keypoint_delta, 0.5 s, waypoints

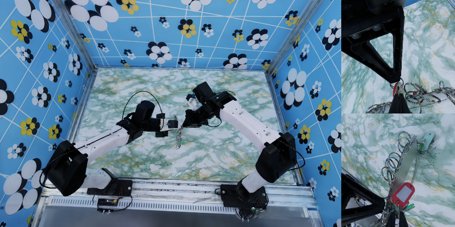R 61 749 369, -54 84 -1, 82 53 20, 4. L 20 755 364, 87 47 15, -3 37 -93, 1. Camera 918, -1 87 50, 100 1 0

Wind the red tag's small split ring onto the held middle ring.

R501504498506503487499499484 L502501499501498502501501493
